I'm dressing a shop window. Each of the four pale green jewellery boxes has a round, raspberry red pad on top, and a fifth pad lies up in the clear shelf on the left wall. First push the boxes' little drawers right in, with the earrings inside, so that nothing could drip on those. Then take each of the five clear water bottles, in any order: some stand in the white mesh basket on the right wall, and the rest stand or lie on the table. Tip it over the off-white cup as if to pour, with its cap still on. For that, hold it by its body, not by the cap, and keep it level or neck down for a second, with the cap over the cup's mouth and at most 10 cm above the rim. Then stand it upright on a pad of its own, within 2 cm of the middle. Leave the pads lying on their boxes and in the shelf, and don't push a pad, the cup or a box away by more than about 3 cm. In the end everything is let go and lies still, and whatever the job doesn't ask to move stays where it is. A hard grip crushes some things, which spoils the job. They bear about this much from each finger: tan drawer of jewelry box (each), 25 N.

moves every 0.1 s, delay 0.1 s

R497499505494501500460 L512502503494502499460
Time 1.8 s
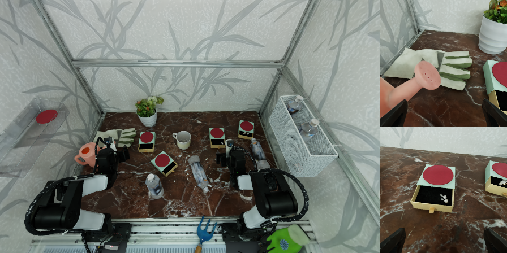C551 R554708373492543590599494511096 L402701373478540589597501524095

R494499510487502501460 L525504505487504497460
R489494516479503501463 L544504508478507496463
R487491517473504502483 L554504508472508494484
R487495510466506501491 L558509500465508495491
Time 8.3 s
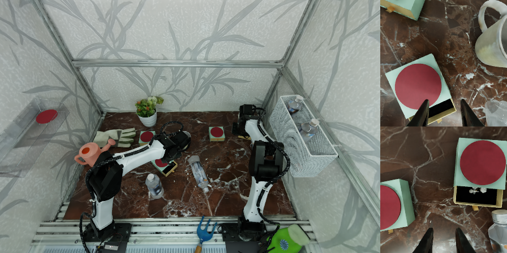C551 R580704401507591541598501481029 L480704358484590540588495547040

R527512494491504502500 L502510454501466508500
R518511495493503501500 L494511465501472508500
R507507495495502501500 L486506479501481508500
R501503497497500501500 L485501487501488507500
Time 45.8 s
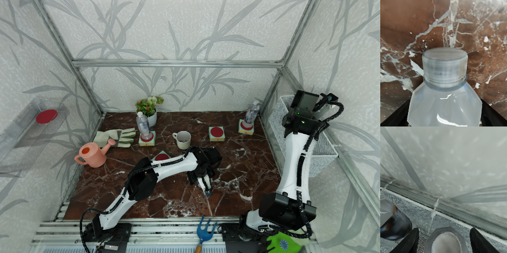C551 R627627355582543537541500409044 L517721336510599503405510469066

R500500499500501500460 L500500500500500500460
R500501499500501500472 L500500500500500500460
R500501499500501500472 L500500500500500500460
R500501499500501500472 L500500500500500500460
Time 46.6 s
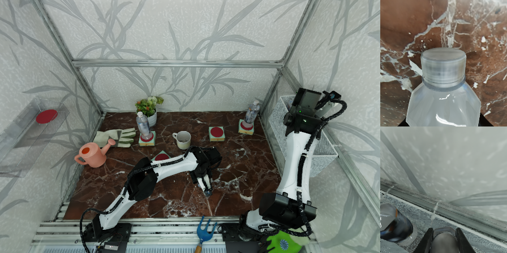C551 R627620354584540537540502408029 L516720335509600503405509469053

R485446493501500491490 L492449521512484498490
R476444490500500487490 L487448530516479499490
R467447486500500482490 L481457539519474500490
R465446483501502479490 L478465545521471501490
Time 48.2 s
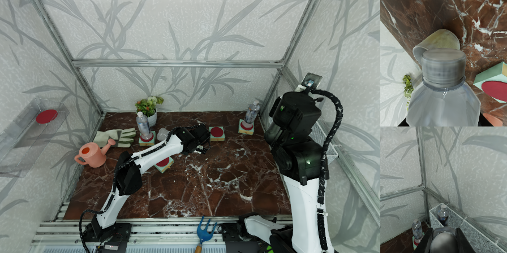C551 R582592345559511580581492442029 L488687378475572564470557424053

R461570544492472506490 L472489540526474500490
R463566539494473507490 L475493536523477501490
R464564534496473508490 L480494528520482501490
R462562533497473508490 L485494523518485501490
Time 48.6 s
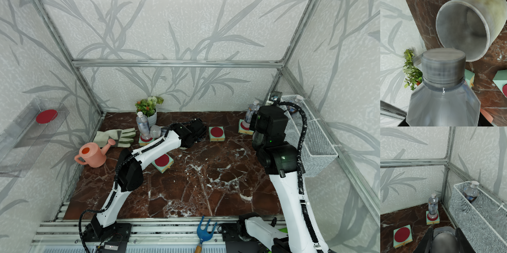C551 R573619357538527588592488464029 L480685387462561569487570430053

R462563531497474508490 L491495516514489502490
R462563530497474508490 L497498513511493502490
R465564528497474508490 L499500510508495503490
R467564526498475507490 L499502508507496503490
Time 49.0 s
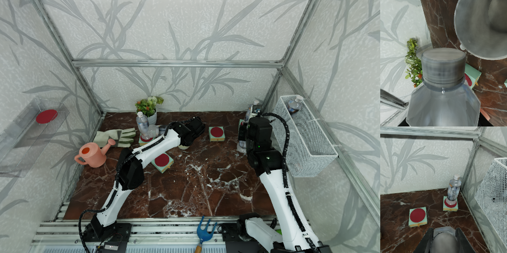C551 R565644365517540590599493484029 L478683389458557571491575434053

R471563522499477506490 L500502508506496503490
R473563520500478505490 L500503508506497503490
R479551514502483504490 L500502507505497503490
R484539511505488503490 L499500504503498502490
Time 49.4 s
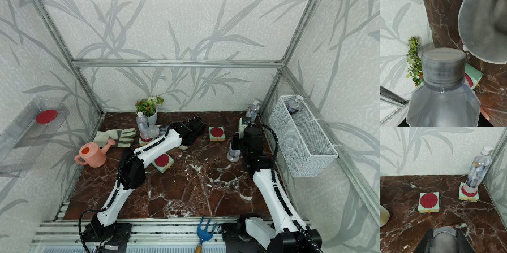C551 R561669369501548588600499500029 L478684390456554572492577437053

R487521508507491501490 L500498502
R491513507508493501490 L500497501
R493506506507495500490 L500498500
R494505505505496500490
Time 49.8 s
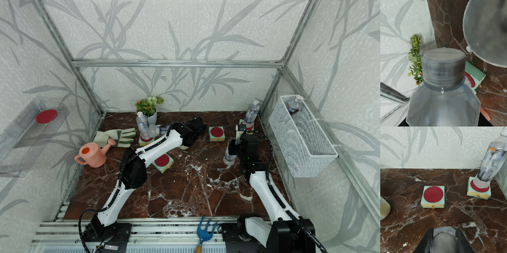C551 R559676370497545589600500504029 L478684391454552572492579439053

R494505504503496500490
R495505502502496500490
R495505501502496500490
R494505500501496500490
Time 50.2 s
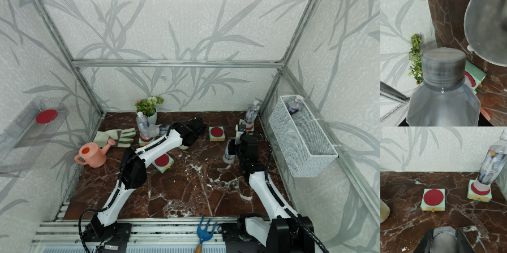C551 R559676371496543590600500504029 L478683391454552572492578439053

R495505500501496500490
R495505500501496500490
R495505500500496500490
R497505499
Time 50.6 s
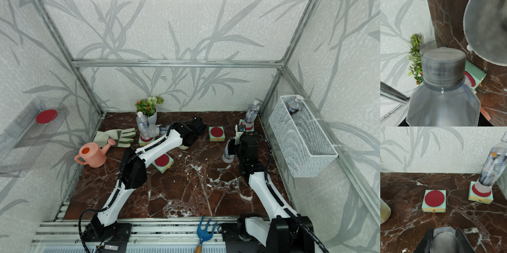C551 R558676371494541591600500506029 L478683391454552572492578438053

R498505499
R499505499
R499506499
R500505499
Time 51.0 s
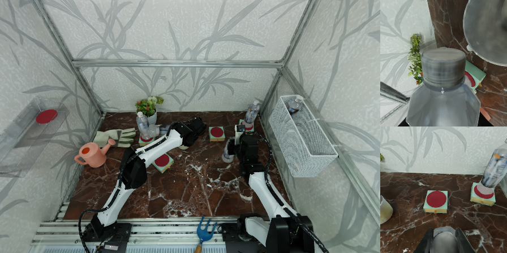C551 R558676371493541591600500508029 L478683391454552572492578438053

R500505498
R500505498
R500505498
R500505498
R500505498
R500505498498501500540
R500505498498501500540
R501504499498501500540
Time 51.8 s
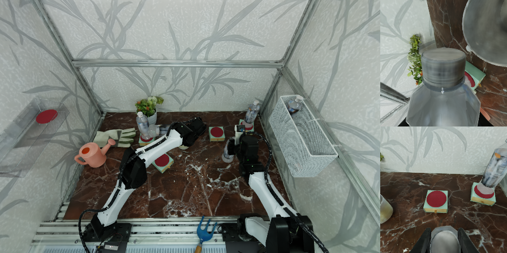C551 R558679370493544590600500508066 L478684391454552572492578438053

R502494502502501500513
R502488504504501500508
R501487504505501500500
R500487504505501500500
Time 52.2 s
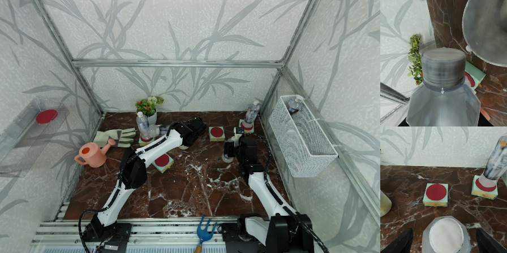C551 R558680370493546588600500508078 L478684391454552572492578438053

R500487504505500500500
R501488504504500500500
R500489503504500500500 L493486499504499495490
R499491502 L487472498507497490490
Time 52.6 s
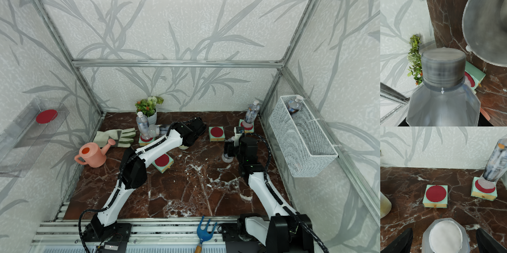C551 R558679370493544589600500508078 L478684391454552572492578438053

R499493501 L473451496514494481490
R501495500 L463427496521491472490
R501497500 L453415496526489465490
L451415497529488460490
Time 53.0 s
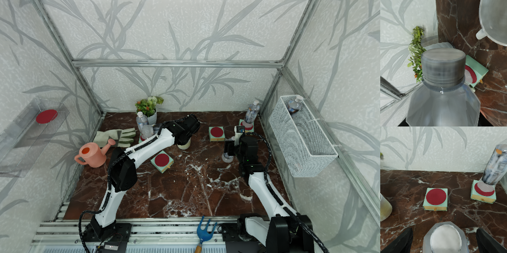C551 R558677371493542590600500508078 L468671389458552575510584447053

L450427496530488460490
L451437495529489460490
R500506498503500500517 L451441494529490460490
R500511497506500500517 L451439492531491459490
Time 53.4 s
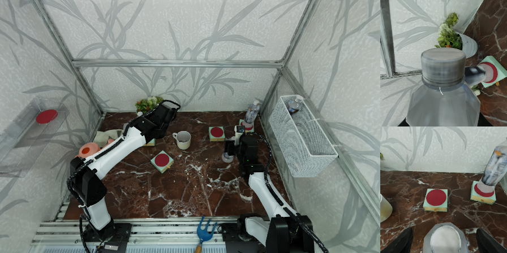C551 R558677371493541591600500508085 L449652387465546582546585473053

R500519496509500501510 L449438490533491459490
R500526496510500501500 L448437488534492459490
R499525499512500501500 L448439486535492459490
R499524503513500501500 L447442484536493460490
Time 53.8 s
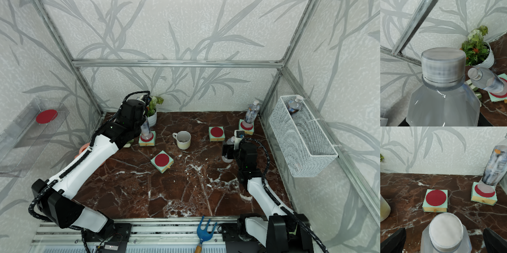C551 R558683369493533594600500508094 L429635383468533589575566502053

R499519506511500501500 L447445482537494461490
R500514507510500501500 L447446480537495461490
R499506507509500501500 L453449480536496465490
R500508506507500501500 L460453481534498468490
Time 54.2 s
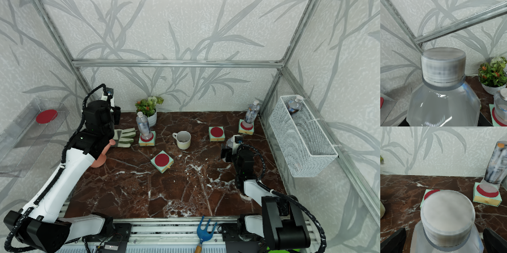C551 R558689372493525597600499508094 L408622377464517592590532529053

R499510503504500500500 L474463485528500475490
R500512501 L482471489522502481490
R500512498 L494480493516504488490
R500512496 L500486495511504492490
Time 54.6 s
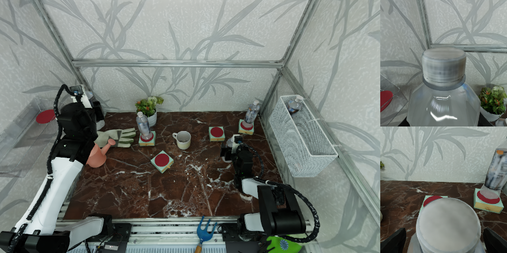C551 R557688374493519598600499508094 L399615374463506593593506537053

R500514495 L504489496509504495490
R500516495496500500500 L504489496507503497490
R501517494496500500500 L503489495507502498490
R500518494496500500500 L503490495506502499490
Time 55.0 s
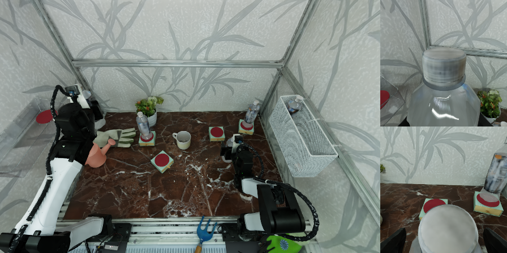C551 R557688374493518598600499508094 L399614375464505593593502535053

R500516495496500500500 L502491495506502499490
R500508498 L502492497504501500490
L501496499
hold
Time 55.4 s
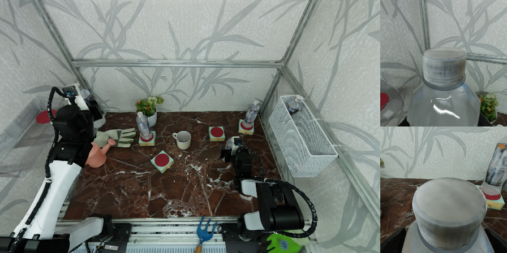C551 R557692373493521597600499508094 L400612373466500594594500534053

hold
L500502501
L500503501
L500503500
L500502500
L500502500
L500502500
L499502500
L499502500
R500500500500500500460 L492489501
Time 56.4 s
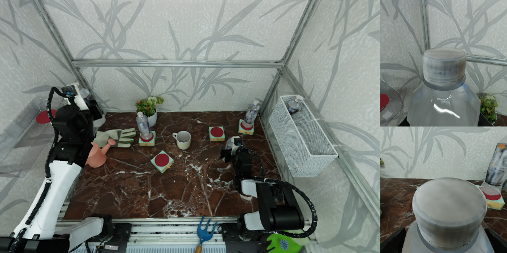C551 R557692373493521597600499508094 L400612373466500594594500534053

R500500500500500500460 L485476501
R500489500500500500460 L474453501
R499479500500500500460 L468436500501500500490
R487474510501498485460 L466432500501500500490
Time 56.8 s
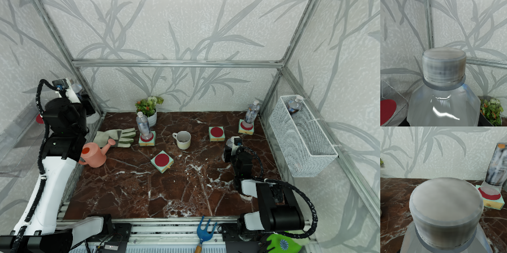C551 R558691372493522597600499508053 L391599374462499593593499538053

R475472521502497470460 L467439501
R462485529501495454460 L457464502496494499490
R460498531500496444490 L446484501495487499490
R462505531500498438490 L436504500494480498490
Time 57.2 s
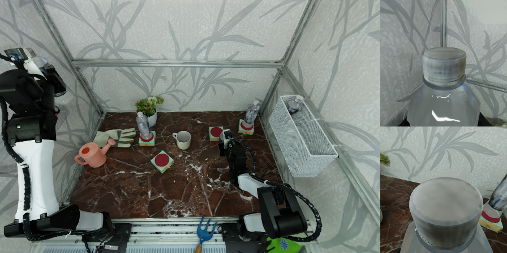C551 R545683380491520598594468515053 L376579373454494589589499546053

R462503531502499435490 L428509499496475499490
R461496531505499435490 L428511496498473499490
R459493531506499434490 L431511494500472500490
R458492529507499434490 L451515495502478501490
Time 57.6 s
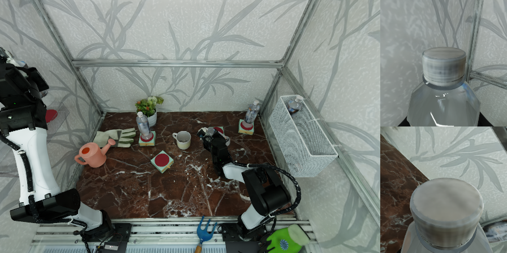C551 R529685390497522597557420520053 L354586375434502575575500566053

R456490529507498434490 L468518497503484502490
R460489525507499440490 L483520499503489502490
R464489522507499446490 L489515497504492502490
R474490516506500457490 L494500492506494503490
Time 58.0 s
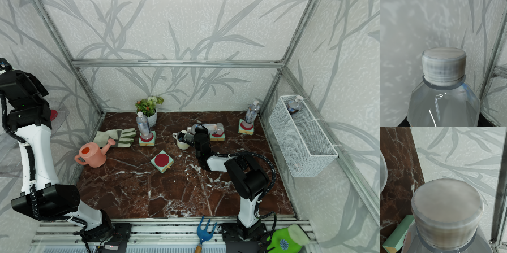C551 R514685398502517598501402517053 L346600378425507566566503575053

R482491512504501466490 L497491490508495504490
R491492508503502478490 L499483489508496504490
R496492505503502487490 L500482490507497503490
R498495503502501493490 L501484492506498503490
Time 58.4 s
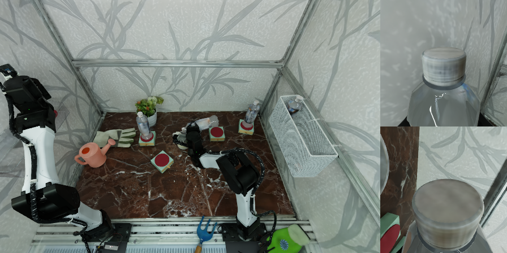C551 R510683401505514599476404515053 L345601377423505564564502577053

R498497502502501496490 L501486493505498502490
R497497502 L501486493504498502490
R497497502 L501487493504498502490
R497497502 L501488493504499502490
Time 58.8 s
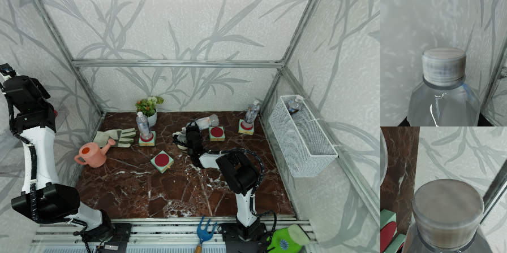C551 R510684401507514599473405515053 L344600376422503563563501578053

R497496501 L501489494503499502490
R498497501 L501493497
hold
L499503503
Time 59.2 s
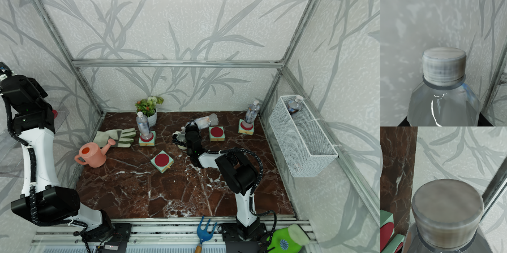C551 R509682402507512599472405513053 L345597374422499562562499578053

L499503503
L499503503
L499503503
L499503502
L499503502
L499503503
L499503503
L499502502
hold
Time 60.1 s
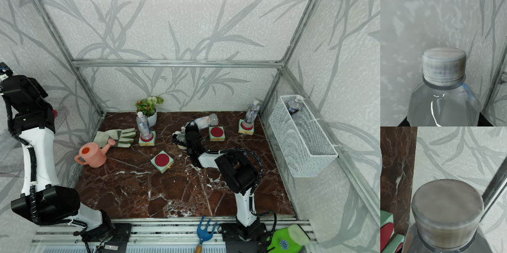C551 R509682402507512599472405513053 L344598375422500562562500578053

hold
hold
hold
hold
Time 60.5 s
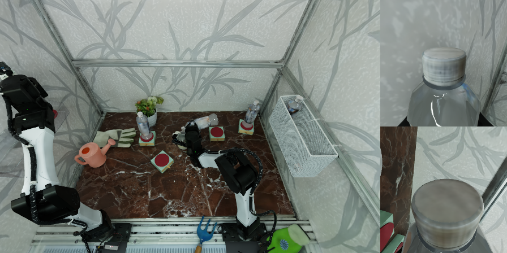C551 R509682402507512599472405513053 L344597375422500562562500578053

hold
hold
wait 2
R508497503499500510490
R515493507498501520490
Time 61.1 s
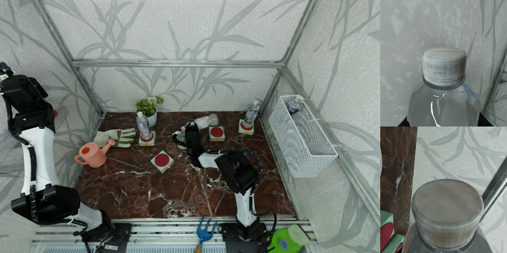C551 R509683402507512599474404513053 L344597375422500562562500578053

R526487512498501536490
R536478516497502547490
R541467516499503556490
R538461515499502560490
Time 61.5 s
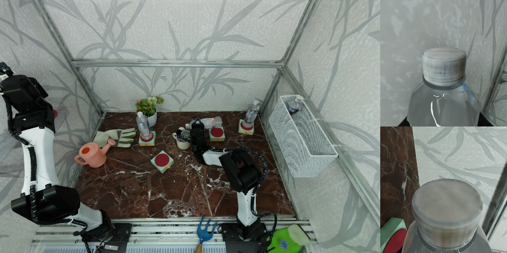C551 R519683406506518598510402518053 L344597375422500562562500578053

R534463512499501562490
R531469511498500562490
R531473509496500562490
R531472508496499563490
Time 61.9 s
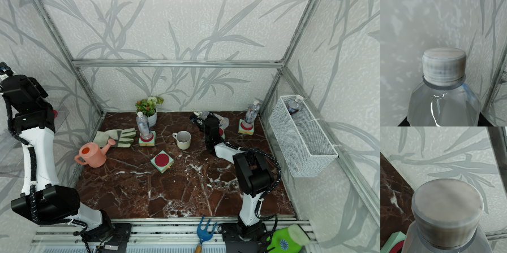C551 R532675412501520598563424515053 L344597375422500562562500578053

R530473507496500563490
R529474506496500563490
R521490504496499555490
R514505502496498547490
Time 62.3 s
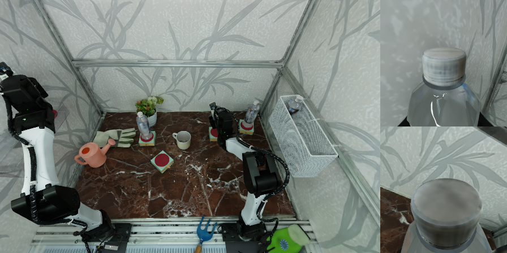C551 R544672416493522597595471513053 L344597375422500562562500578053

R504511499498497532490
R499515498499497520490
R497515497499498510490
R499510497499499506490
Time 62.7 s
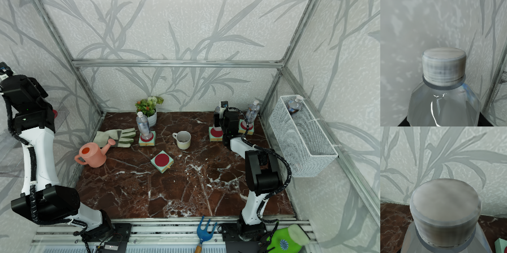C551 R545675416487522597599497514053 L344597375422500562562500578053

R500503497501499503490
R501500498
R501501497
R501503497
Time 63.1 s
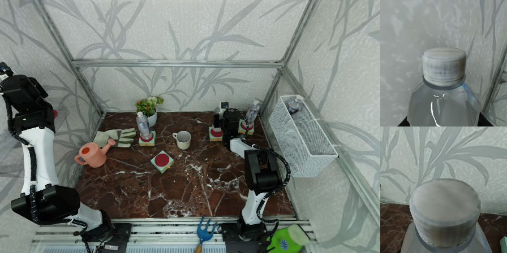C551 R545675416487521597599499514053 L344597375422500562562500578053

R502503497
R502500499
R502498500
R502497500
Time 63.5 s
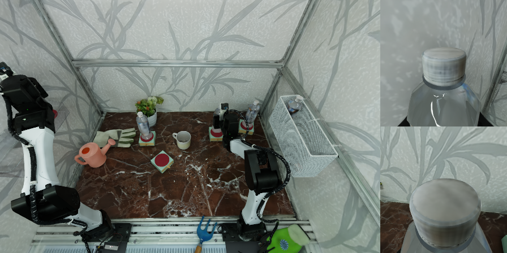C551 R545676416486521597599499515053 L344597375422500562562500578053

R501498500
hold
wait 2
R500505499 L500507501
R500512498 L499514503
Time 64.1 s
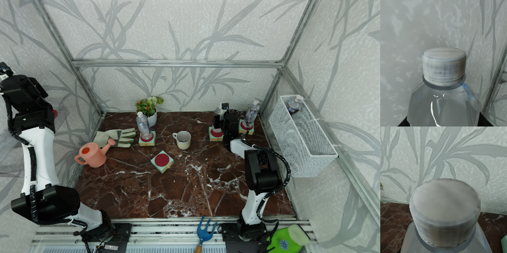C551 R545676416486521597599499515053 L344597375422500562562500578053

R500517498 L499519503
R500520500 L498521503
R500518502 L499516502
R500515502 L500511500
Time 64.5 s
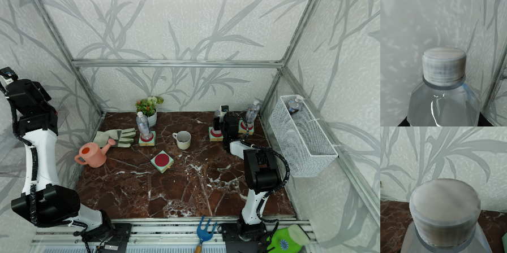C551 R545681415486521597599499515053 L344604376422502562562501578053

R500509501 L500504499
R500505501 L500503500
R500506501 L500503501
R500507501 L500504501
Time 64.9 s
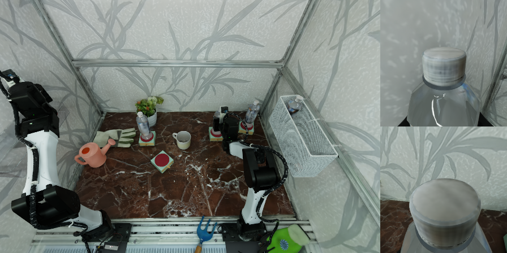C551 R545681415486519597599499515053 L344604376422500562562500578053

R500508501 L500505501
R500508501 L500505501
R500507501 L500505501
R500506500 L500503500
